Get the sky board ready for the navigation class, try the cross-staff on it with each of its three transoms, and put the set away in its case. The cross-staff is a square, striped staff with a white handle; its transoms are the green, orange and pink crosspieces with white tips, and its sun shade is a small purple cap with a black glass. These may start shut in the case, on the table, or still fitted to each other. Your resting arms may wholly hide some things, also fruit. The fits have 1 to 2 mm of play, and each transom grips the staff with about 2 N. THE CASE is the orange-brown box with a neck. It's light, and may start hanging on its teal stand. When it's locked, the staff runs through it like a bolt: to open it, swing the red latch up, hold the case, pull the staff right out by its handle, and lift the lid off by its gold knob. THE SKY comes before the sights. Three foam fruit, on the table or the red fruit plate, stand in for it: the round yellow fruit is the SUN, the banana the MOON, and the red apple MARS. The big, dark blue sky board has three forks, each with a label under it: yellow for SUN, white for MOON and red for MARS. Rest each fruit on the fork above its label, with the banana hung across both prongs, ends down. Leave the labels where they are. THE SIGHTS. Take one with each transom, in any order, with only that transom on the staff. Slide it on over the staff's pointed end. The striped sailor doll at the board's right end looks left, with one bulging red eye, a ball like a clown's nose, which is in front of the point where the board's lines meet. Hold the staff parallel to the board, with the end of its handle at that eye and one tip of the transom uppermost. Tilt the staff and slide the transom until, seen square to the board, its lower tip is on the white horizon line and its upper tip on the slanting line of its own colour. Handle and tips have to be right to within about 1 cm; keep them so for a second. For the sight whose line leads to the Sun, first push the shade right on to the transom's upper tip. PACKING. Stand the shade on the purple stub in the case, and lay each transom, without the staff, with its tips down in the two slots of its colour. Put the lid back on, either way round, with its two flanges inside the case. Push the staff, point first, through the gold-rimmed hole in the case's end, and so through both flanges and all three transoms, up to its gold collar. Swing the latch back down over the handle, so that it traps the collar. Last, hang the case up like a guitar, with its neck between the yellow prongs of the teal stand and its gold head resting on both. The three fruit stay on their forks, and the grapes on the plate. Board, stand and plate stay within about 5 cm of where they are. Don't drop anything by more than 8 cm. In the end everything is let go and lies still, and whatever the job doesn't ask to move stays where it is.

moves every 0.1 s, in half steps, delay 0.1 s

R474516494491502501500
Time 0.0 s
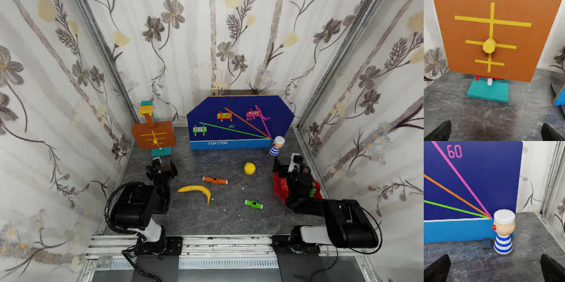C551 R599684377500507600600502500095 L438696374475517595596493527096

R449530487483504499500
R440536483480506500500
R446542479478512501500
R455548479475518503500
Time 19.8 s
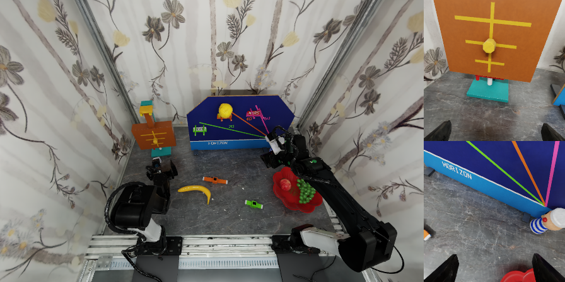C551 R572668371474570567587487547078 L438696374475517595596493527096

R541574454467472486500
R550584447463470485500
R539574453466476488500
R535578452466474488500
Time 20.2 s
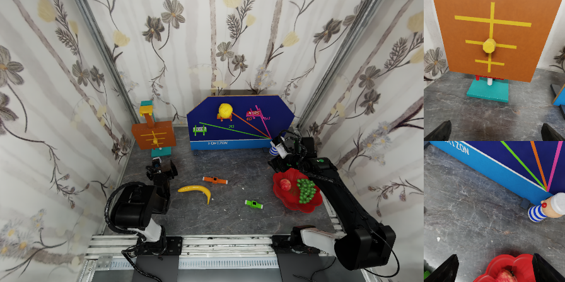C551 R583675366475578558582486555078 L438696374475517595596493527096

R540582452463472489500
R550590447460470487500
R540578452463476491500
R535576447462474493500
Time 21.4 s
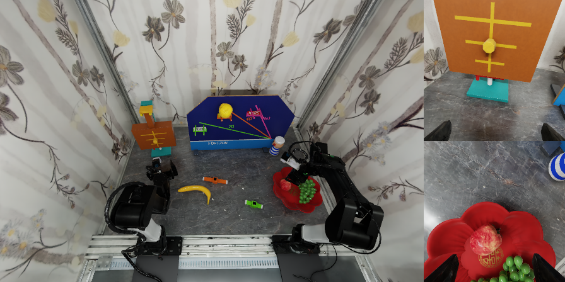C551 R605695357480593529564490576078 L438696374475517595596493527096

R511542453470488500500
R509540454471490501500
R506540455471492501500
R506538455471492501500
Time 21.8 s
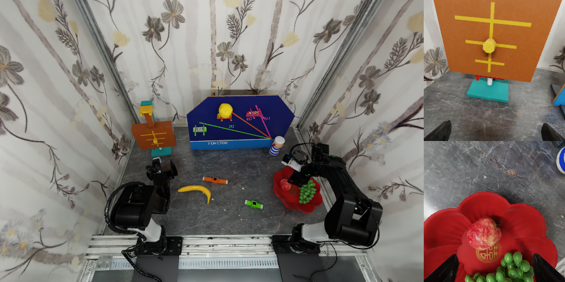C551 R608697356481595526561491578078 L438696374475517595596493527096

R506540455471492503500
R504538454471494503500
R499534456472496504500
R492528458474496504500
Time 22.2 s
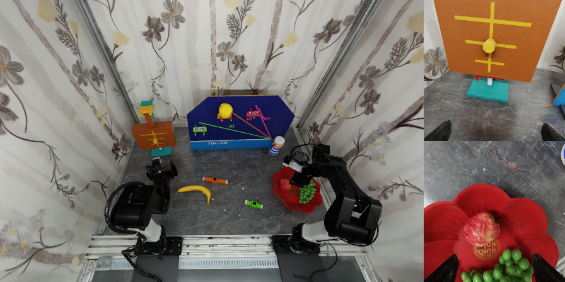C551 R610699355482595524560491580078 L438696374475517595596493527096

R492528458474496506500
R490528457474496506500
R489526459474498506500
R492522462478498506500
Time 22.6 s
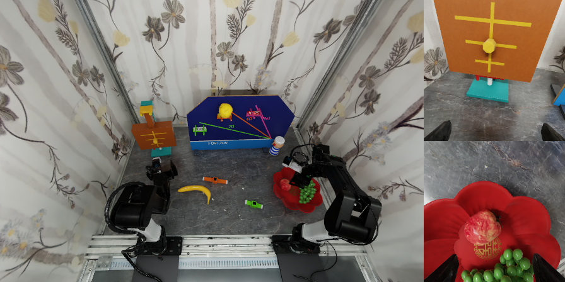C551 R609700354481596520559494581078 L438696374475517595596493527096

R493514469483500504500
R494506478490500504500
R497504486493500501500
R498502495
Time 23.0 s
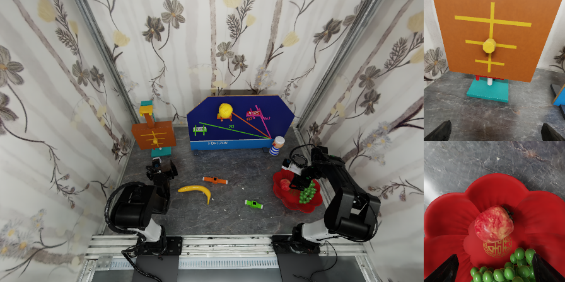C551 R609702350480597514559500581078 L438696374475517595596493527096

hold
hold
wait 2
R495528511
R491552516
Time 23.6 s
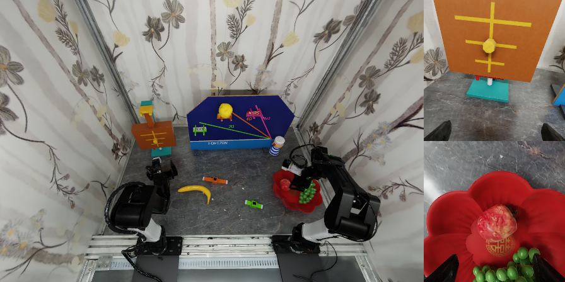C551 R609703350480597513559501581078 L438696374475517595596493527096

R491566520
R492548525
R495534533510502498500
R496528531512502498500
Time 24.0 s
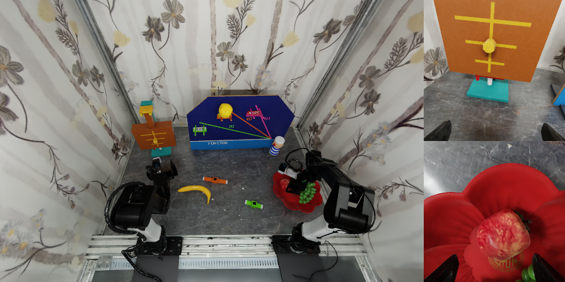C551 R607712350479597510558505581078 L438696374475517595596493527096

R494530526509502499500
R493528521507502499500
R493522521507502499500
R493518521507500499500
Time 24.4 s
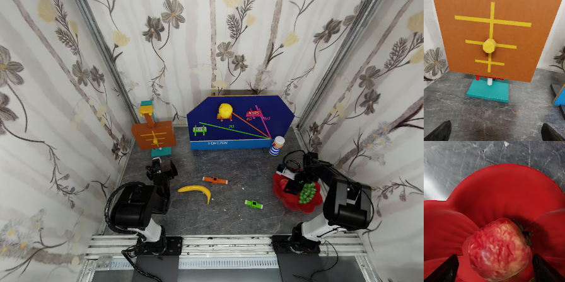C551 R606717351479597511559503581078 L438696374475517595596493527096

R494516519506500500500
R495516517
R494518515
R492512514
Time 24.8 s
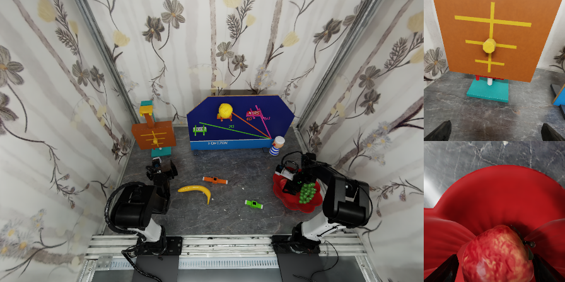C551 R606720352479597511558503581078 L438696374475517595596493527096

R493506512
R495500513
R495500511
R495500511
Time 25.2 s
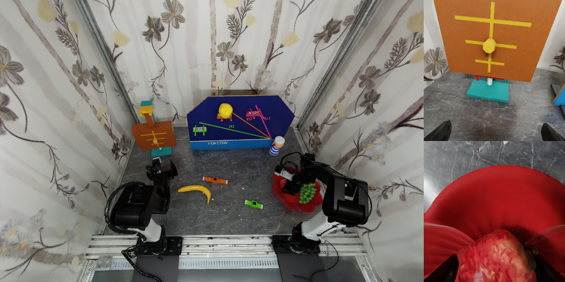C551 R606721352479597512558503581078 L438696374475517595596493527096

R496500509
R495500507
R496500505
R497500503
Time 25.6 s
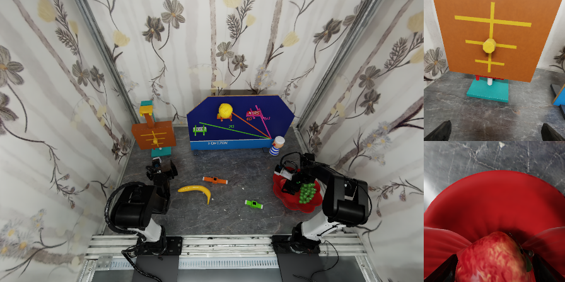C551 R606721353480597513559501581078 L438696374475517595596493527096

hold
hold
hold
hold
R497500501500500500460
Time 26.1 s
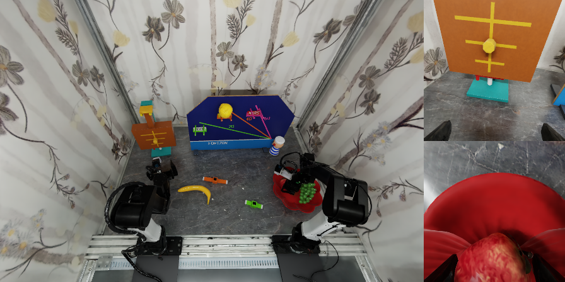C551 R606721354480597513559501581078 L438696374475517595596493527096

R497500501500500500460
R498498499500500500460
R500498500500500500460
R500498500500500500460
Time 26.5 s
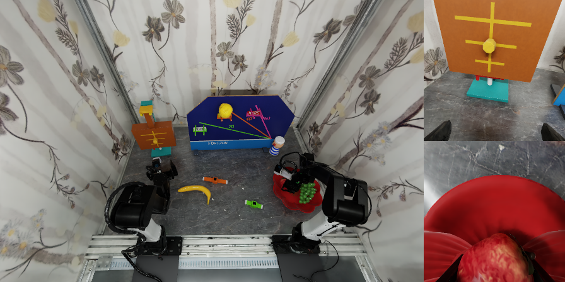C551 R605721354480597513559501581060 L438696374475517595596493527096

R500498500500500500460
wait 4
R500452500502502501490
R498406499
R489364495509508504490
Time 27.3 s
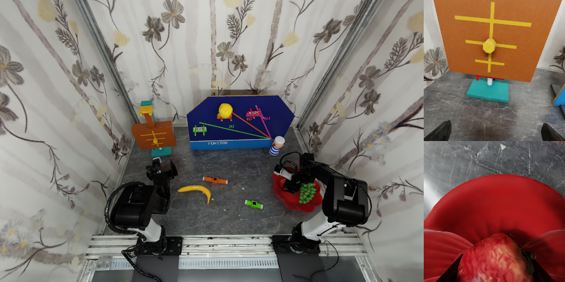C551 R605719353480597512559502581060 L438696374475517595596493527096

R481342488515514506490
R467346471515520511490
R459356463512524514490
R453360474513526516490
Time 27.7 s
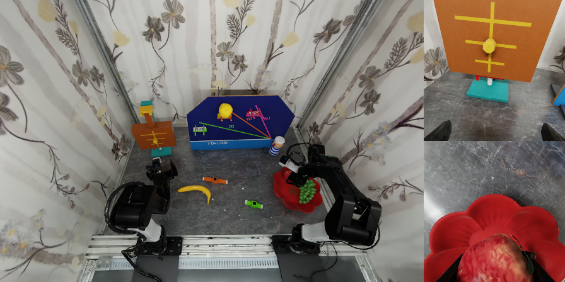C551 R602693353479594526565494576060 L438696374475517595596493527096

R452358486515530517490
R448358500518534519490
R446360510520536519490
R443364522524540521490
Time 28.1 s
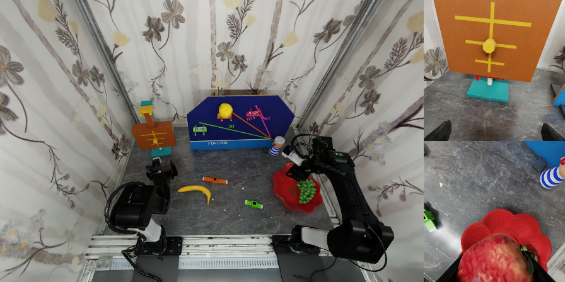C551 R594671353476589538574491566059 L438696374475517595596493527096

R445364533526542520490
R448368546529546519490
R452368558530550517490
R453378576532552518490
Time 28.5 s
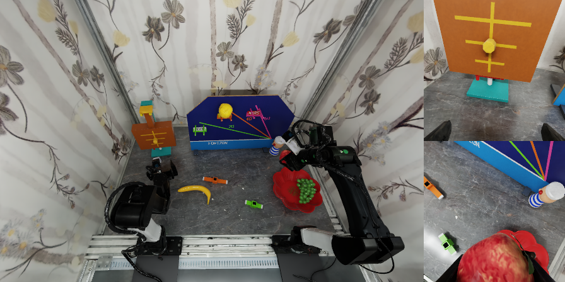C551 R581651358474581552584492554059 L438696374475517595596493527096

R455384592534554517490
R455390607538556518490
R455386618542558518490
R463398619542554518490
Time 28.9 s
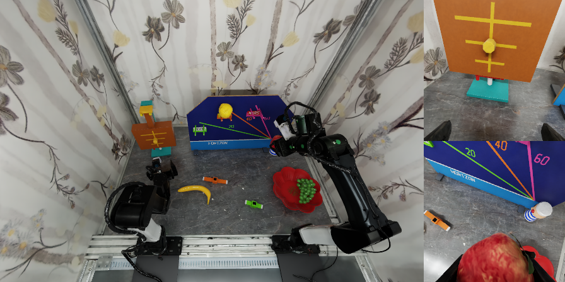C551 R569639370479575563592494538059 L438696374475517595596493527096

R472412614543548516490
R483426603540544514490
R493432579537534511490
R493430573537528511490
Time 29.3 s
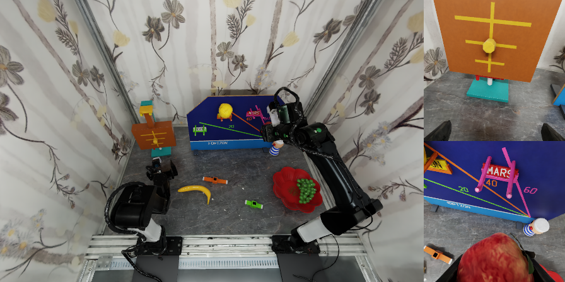C551 R562636383487568572597496522059 L438696374475517595596493527096

R496432566535526510490
R493432564533522509490
R492438560531520509490
R495444552529518508490
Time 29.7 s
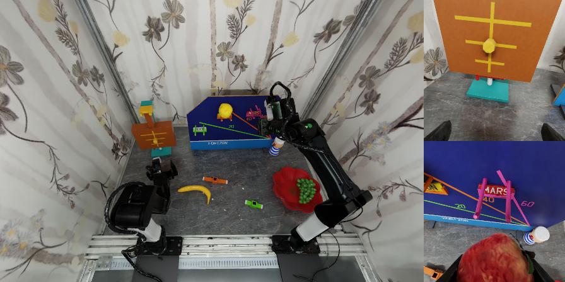C551 R560634390491564576599496515059 L438696374475517595596493527096

R498444545529516508490
R498440540529516508490
R499438539527514507490
R498438540527514507490
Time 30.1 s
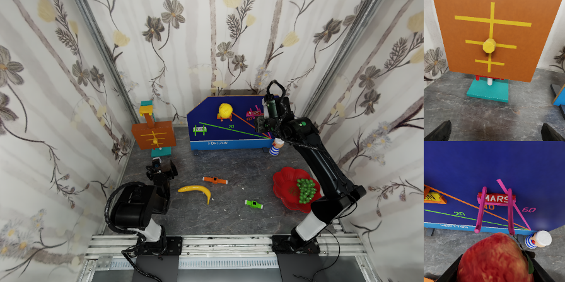C551 R559634393493563578599497512059 L438696374475517595596493527096

R499442539527514507490
R501446533526512506490
R504448528524512506490
R505446524524510506490
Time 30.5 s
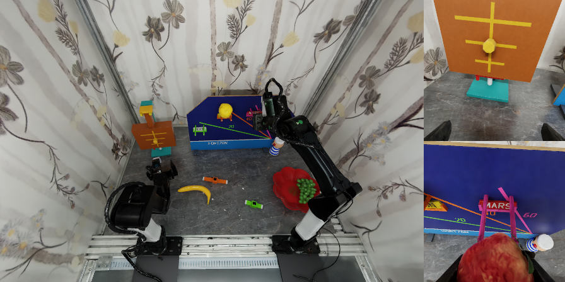C551 R558634395494561579599497510059 L438696374475517595596493527096

R506444522524510506490
R507446520524510506490
R507446520524510506490
R505450519522508505490
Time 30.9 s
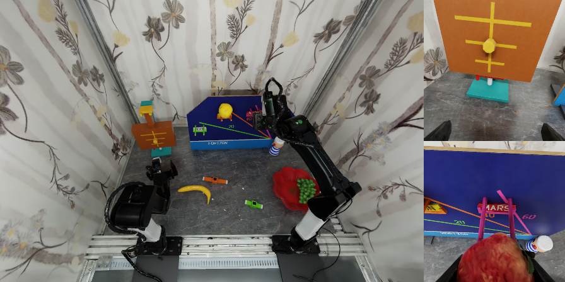C551 R558632396495558581600498508059 L438696374475517595596493527096

R503460514516504504490
R501474507510502502490
R500490504
hold
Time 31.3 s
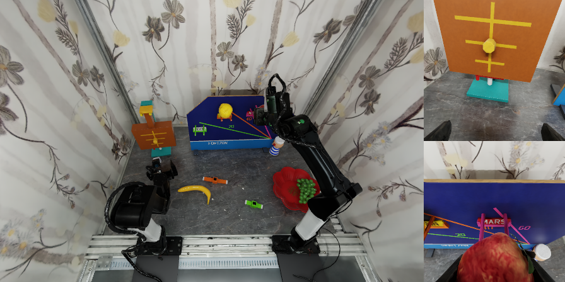C551 R558626398496552585600499505059 L438696374475517595596493527096

R500506500
R501508498
R499508497
R501508498
R501508498
R499508497
R499508497
R501508498
R501506498
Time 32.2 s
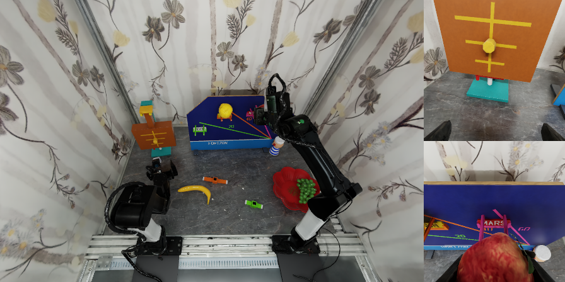C551 R558627398496552585600499505059 L438696374475517595596493527096

hold
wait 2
R498506525501500503490
R495512548
R494514556
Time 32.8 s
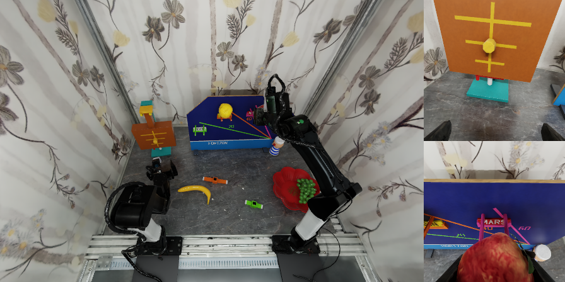C551 R558628400496553585600499506059 L438696374475517595596493527096

R494512560503500503490
R498502551507500505490
R498488545510498508490
R496490540508498506490
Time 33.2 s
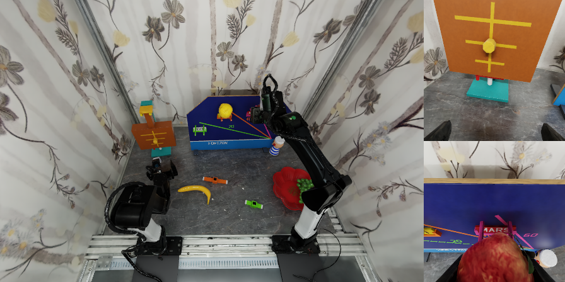C551 R557633407496554584600499506059 L438696374475517595596493527096

R497486533508498506490
R495488526508500506490
R498490521508500506490
R500494522507500505490
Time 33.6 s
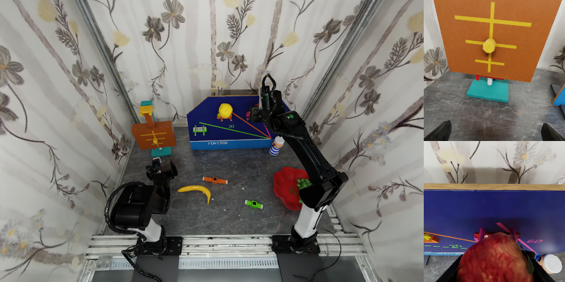C551 R557634410495553584600500506059 L438696374475517595596493527096

R500502522506500502490
R501512522
R502516520
R501512518
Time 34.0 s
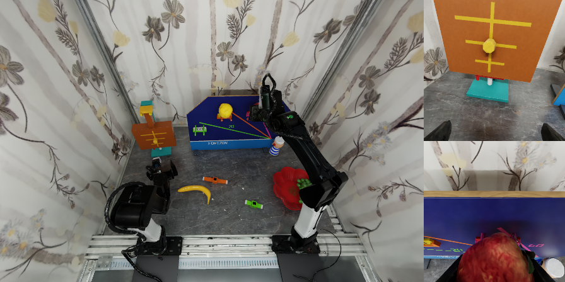C551 R556634411494552585600500507059 L438696374475517595596493527096

R502504516
R501504513
R502504512
R502504512
R502504512
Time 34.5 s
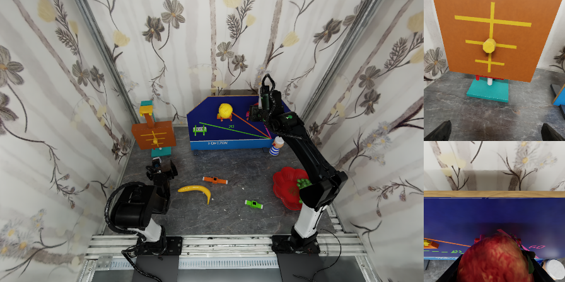C551 R557634412494552586600501506059 L438696374475517595596493527096

R501504509
R498504504
hold
hold
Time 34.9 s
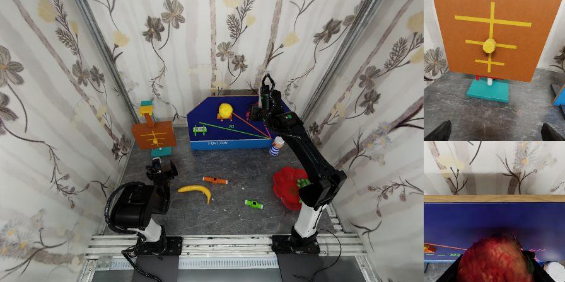C551 R557635413494551586600501506059 L438696374475517595596493527096

hold
R498502499499500502514 L508502492491512505500
L515502485482524512500
R498502499500500500518 L521502476475534518500
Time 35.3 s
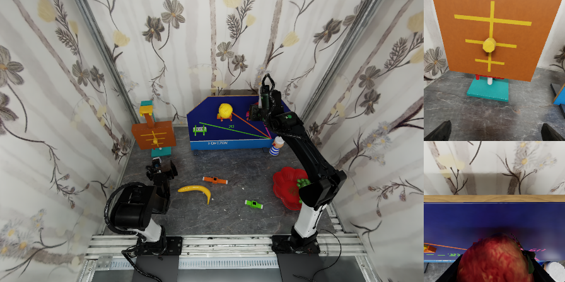C551 R557635413494551586600501506066 L438696374476518595597493525096

R501502498500502500506 L529512473469540522500
R501500498 L535534469460544522494
R503498499 L537548468453546524494
R505478474 L537542470456546523491
